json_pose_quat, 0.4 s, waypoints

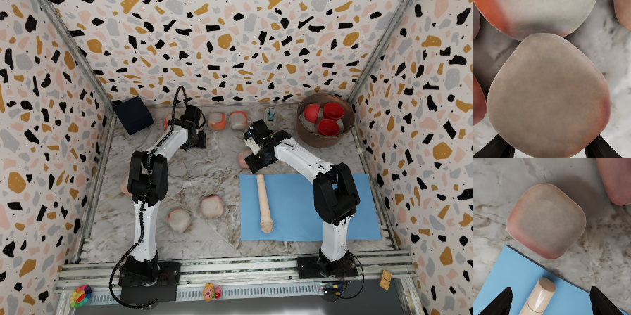R 382 -93 81, 22 12 -97, 50 -87 0, 73. L 513 171 29, 33 -1 -94, -1 -100 1, 60. Camera -89 21 978, 49 -3 -87, -4 -100 1
{"right": {"position": [0.382, -0.093, 0.081], "rotation": [0.031, -0.958, -0.257, -0.122], "gripper": 0.073}, "left": {"position": [0.513, 0.171, 0.029], "rotation": [0.004, 0.986, -0.006, 0.167], "gripper": 0.060}}

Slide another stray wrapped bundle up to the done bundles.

{"right": {"position": [0.374, -0.092, 0.085], "rotation": [0.032, -0.957, -0.264, -0.119], "gripper": 0.075}, "left": {"position": [0.513, 0.173, 0.028], "rotation": [-0.001, 0.985, -0.013, 0.169]}}
